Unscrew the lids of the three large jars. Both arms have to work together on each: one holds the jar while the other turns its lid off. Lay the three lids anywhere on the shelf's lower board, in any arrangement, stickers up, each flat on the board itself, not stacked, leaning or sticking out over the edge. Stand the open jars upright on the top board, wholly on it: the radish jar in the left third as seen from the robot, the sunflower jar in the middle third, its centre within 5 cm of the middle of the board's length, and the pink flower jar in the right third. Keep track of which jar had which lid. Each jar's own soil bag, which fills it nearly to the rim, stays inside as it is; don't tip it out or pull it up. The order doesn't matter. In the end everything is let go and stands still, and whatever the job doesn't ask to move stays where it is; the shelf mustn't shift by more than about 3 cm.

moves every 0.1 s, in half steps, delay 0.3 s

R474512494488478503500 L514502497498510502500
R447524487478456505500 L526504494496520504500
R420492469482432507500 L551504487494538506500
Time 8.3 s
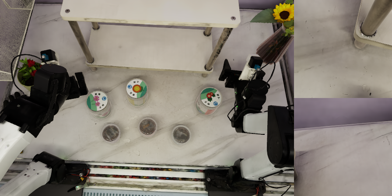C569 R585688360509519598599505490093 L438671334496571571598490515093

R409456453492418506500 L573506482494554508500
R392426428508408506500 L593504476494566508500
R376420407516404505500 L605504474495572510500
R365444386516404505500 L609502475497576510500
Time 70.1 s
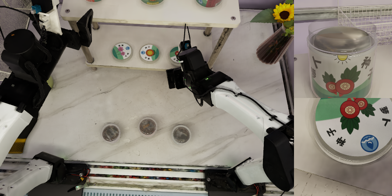C569 R532687349488577562597496523091 L454615354532500595595500468091

R487470487506496508500 L498526496490498503500
R489476489504496506500 L500528504490498503500
R489474491506496506500 L500526504490498503500
R489474491506496506500 L498526504490498503500
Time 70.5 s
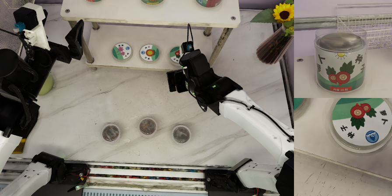C569 R532681345486575564597497524091 L452613347532497595595500468091

R488472493506496506500 L498524504490498503500
R490476493506496506500 L498522504492498502500
R494484496504498506500 L498516504494498502500
R498492498 L498510504
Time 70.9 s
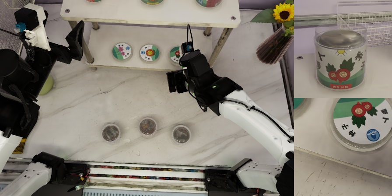C569 R531680345485575565597498525091 L452614347532499595595500468091

L498504502
R498504500
R498504500
hold
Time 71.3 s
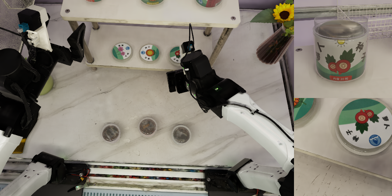C569 R531677344484573566597499525091 L452617347532502595595500468091

hold
hold
hold
hold
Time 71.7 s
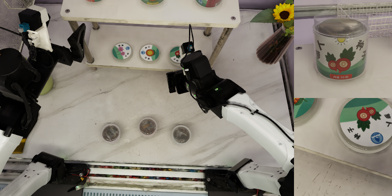C569 R530678344483573566597499526091 L452617347532502595595500468091

hold
hold
hold
hold
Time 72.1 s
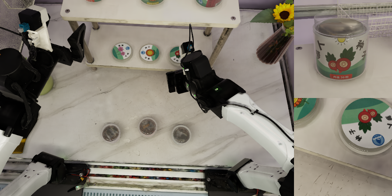C569 R530678344483573566597500526091 L452617347532502595595500468092

hold
hold
hold
hold
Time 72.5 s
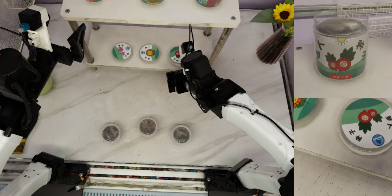C569 R530678344483573566597500526091 L452617347532502595595500468092

hold
hold
hold
hold
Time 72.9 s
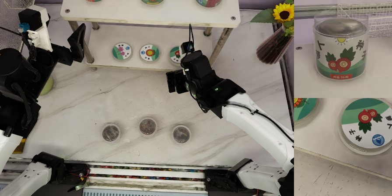C569 R530678344483573566597500526091 L452617347532502595595500468092

done
